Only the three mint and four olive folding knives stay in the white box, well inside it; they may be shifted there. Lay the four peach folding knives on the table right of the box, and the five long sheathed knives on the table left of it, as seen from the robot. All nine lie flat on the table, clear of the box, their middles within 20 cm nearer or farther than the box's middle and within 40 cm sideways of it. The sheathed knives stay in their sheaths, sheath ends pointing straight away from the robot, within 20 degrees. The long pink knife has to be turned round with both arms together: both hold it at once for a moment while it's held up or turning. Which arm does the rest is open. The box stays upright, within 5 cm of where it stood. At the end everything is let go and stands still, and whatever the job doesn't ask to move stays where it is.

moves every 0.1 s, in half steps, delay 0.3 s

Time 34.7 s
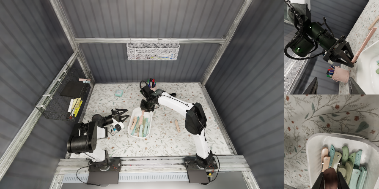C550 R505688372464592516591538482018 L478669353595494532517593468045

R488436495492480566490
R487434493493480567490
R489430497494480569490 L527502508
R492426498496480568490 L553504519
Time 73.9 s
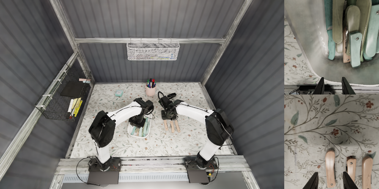C550 R549699361503596529600497498035 L486697333482598498593517469025

hold
hold
hold
hold
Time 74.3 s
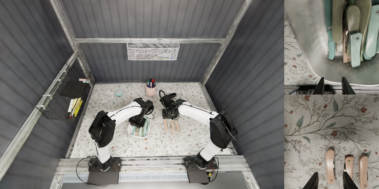C550 R549694361502595532600498498035 L486697333482598498593517469025

hold
hold
hold
L494516494498506501500
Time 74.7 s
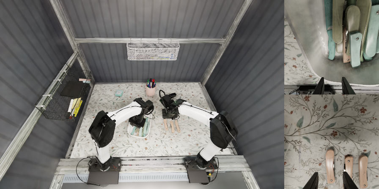C550 R549694361502595532600498498035 L486697333482598498593517469025

L488532486497510504500
L482548480497512506500
L480554475496516509500
L483558484500512504500
L486560491501510502500
L487560498502506499500
L493550499504506498500
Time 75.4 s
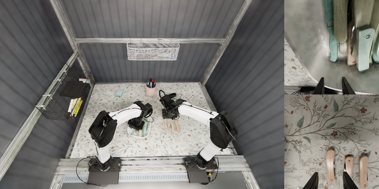C550 R549694361502595532600498498035 L482703330478597496592519465025

L494544501
L494538501
L494534501
L493532499
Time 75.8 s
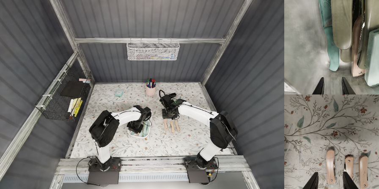C550 R549694361502595532600498498035 L480711329477597497591520463025

L492524498
L492522498
L492522498
L491526496
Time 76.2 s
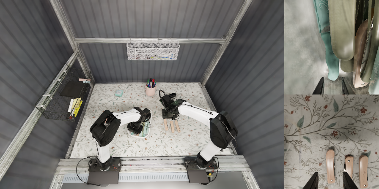C550 R549694361502595532600498498035 L480715330478598498591519463025

L490524494
L490518494
L492512493
L492510493
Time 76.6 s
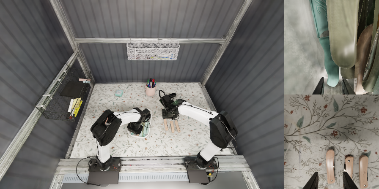C550 R549694361502595532600498498035 L480717330479598498591519463025

L492510493
L492510493
L493506495
L493504495
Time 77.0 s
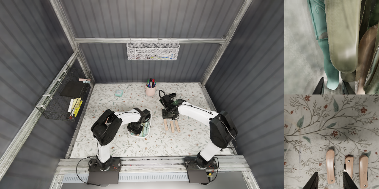C550 R549694362502595532600498498035 L480718330479598498591519463025

L493504495
L493504495498500501475
L493504495498500501475
L495502496498500501483
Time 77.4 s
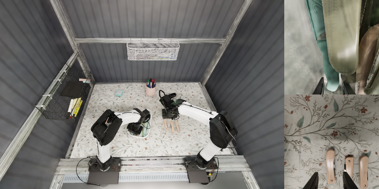C550 R549694362502595532600498498035 L480719330479598498591519462025

L495502496498500501483
L495502496498500501483
L501492506
L505480518
L506450520
L508422519
L507426510
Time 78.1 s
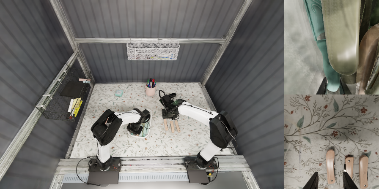C550 R549694362502595532600498498035 L479719330479598498590519462017

L503416501
L497402495
L498392496
L471400497503496496490
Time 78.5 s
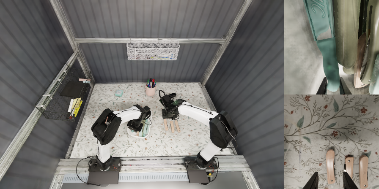C550 R549694362502595532600498498035 L480712333477597497590520462017

L442416493501492497490
L420430490498488496490
L412450488498488496490
L411470486498490496490
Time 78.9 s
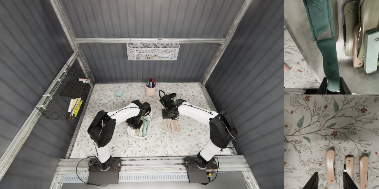C550 R549694362502595532600498498035 L479701333478598498591519463017

L411484486497490495490
L440486494500494496490
R487482493498502501494 L443486499502496495490
R475466486496504502494 L439486501502496492490
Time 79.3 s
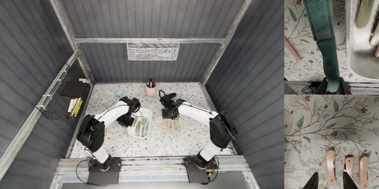C550 R549694362502595532600498498035 L464695332480598494594518471017

R464452479496506500500 L422488498502490492490
R479466477495506498500 L445486502505494493490
R478484467491508496500 L453502505507496492490
R474500460487510493500 L449518507507496492490
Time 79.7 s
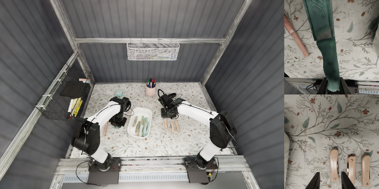C550 R545691362501594533600500498030 L452696331481598490596516477017

R459500456487510493500 L435528505506490490490
R471498468493508495500 L458514511509494491490
R477500469493510495500 L483530518511500492490
R476502468493512495500 L497548520512502493490
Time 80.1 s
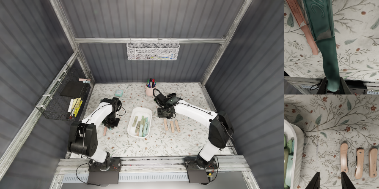C550 R538687358500595531600501496030 L441699329483598487598514484017

R462504466493512495500 L497570515511500494490
R471504470494508494500 L499552519511498494490
R466504466494510494500 L502546526511498494490
R461502464494512494500 L507540530513500495490
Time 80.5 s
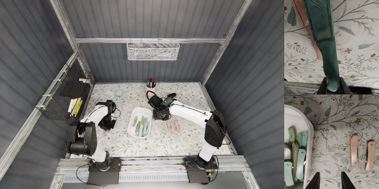C550 R530686354501596528600501494030 L436706328485598486598513487017

R460502467494510494500 L509536525511500494490
R453504459494510494500 L509532520509500495490
R455506458492512493500 L508526523509498495490
R462506463494512492500 L509522520509498495490
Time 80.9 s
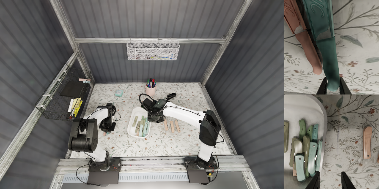C550 R521687349501597526600501492030 L435715328486598487598513487017

R459508461492512493500 L508514516506498494520
R455508458492512493500 L506506508504498495520
R461508462492510493500 L507502505502498495517
R457518457492510493500 L509488504
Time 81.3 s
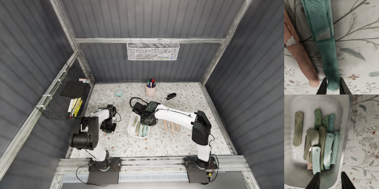C550 R510687343501597524599502489030 L435719330486598490598513487018

R459526454491510491500 L510478506
R465528460491510491500 L510472506
R487522471491508491500 L510448506
R509512484494506492500 L509430513506500494500
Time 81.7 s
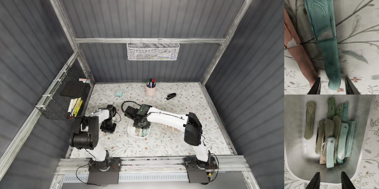C550 R499688338501597523599502486030 L434719330485598490598514488035

R519502492494504492500 L508428516509500495500
R518500495494504494500 L508434511506500494500
R516500496494502494500 L508444502
R516504496494502494500 L508448502
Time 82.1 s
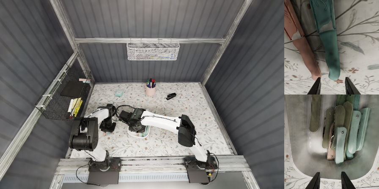C550 R494691334503598521599501484030 L435715330486598489598513488035

R514504497497502495500 L509450504
R511502499 L508454507504498495500
R507502501 L508458507504498495500
R505502502 L509460509506498494500
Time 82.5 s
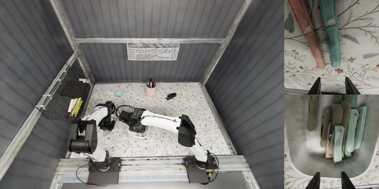C550 R495691333504598520599499483030 L435709330486598488598513487035

R504502503 L509460509506498494500
L509460509507498496500
L510466510509498495500
L509472509509498495500
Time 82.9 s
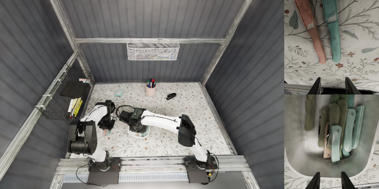C550 R496691333505598519598498483030 L435705330486598487598513487035

L510476510507500496500
L510478510506500494500
L508478511506498494500
L509478513509498495500
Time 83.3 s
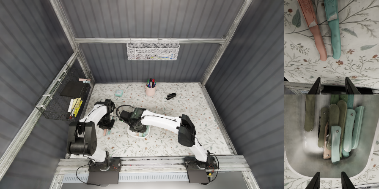C550 R496691334505598519598498482030 L435704330486598487598513487036

L508482511507498496500
L507488505505500497500
L505494502
hold
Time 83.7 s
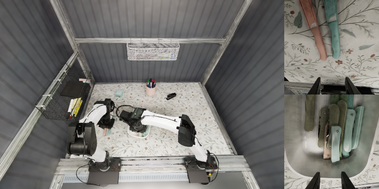C550 R496691334505598519598498482030 L435702331487598489598512487036

hold
hold
hold
R509516500494498510500
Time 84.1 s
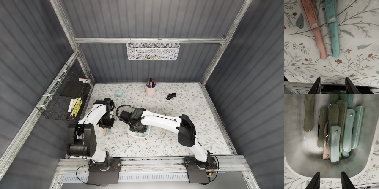C550 R496691334506598519598498482030 L435701331487599490599512488036

R518532500487498518500
R521536498481496528500
R504514503481496542500
R480486504490494541500
R465472503497492533500
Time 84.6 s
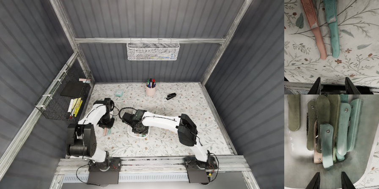C550 R501699333508599513598495482030 L435701331487599490599511488036

R459482504502492524500
R469500501500494518500
R479500500500494513500
R483508498500494509500
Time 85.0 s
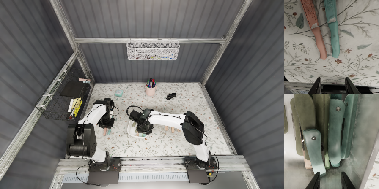C550 R504703334497600507598505480030 L435701331487599490599512488036

R481508499500494509500
R481510499502496508500
R486516499500496504500
R487512498500496504500
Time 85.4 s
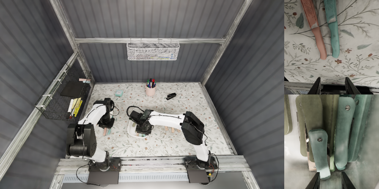C550 R502705334493600507598508481030 L435701331487599490599512488036

R488514499
R488518499
R487520500
R488520499
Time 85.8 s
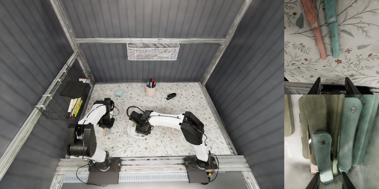C550 R501706334491599508598510481030 L435701331487599490599512488036

R490516498
R490516498
R490516498
R489516497
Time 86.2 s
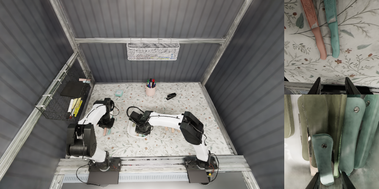C550 R501707335491599508598511481030 L435701331487599490599512488036

R490516498
R490514498
R492514498
R492514498
R492514498
R494514497
R494514497
R499498498
R504480498
R494484497497494499500
R487488493497494499500
R484488495
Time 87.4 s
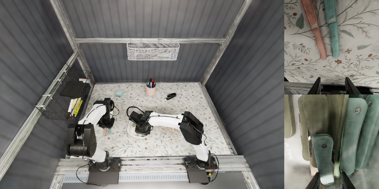C550 R501708335490599508598511481030 L435701331487599490599512488036

R489494497
R489496497
R487496498
R489498497
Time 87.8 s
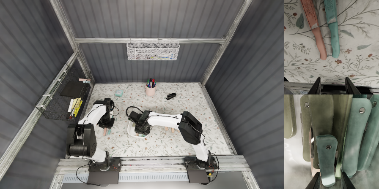C550 R500708335491599507598510482030 L435701331487599490599512488036

R489500497
R492498498
R494496497
R495494498
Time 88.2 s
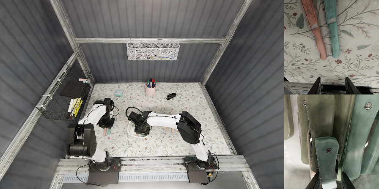C550 R499710335491599507598510482030 L435701331487599490599512488036

R496492497
R496492497
R496490497
R496490497
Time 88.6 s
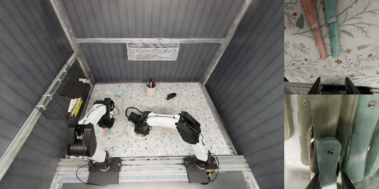C550 R499711335491599507598510483030 L435701331487599490599512488036

R496490497
R496492497
R497492499
R496492502
R496492502
R496492502
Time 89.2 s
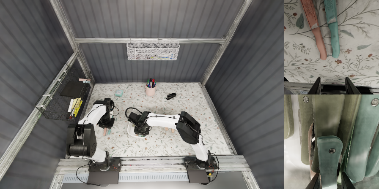C550 R499711334491599507598510484030 L435701331487599490599512488036

R496492502
R498492501
R498494501
R500494500
R500494500
R500496500
R500496500
R500496500
R500496500
R500496500
R500496500
R500496500
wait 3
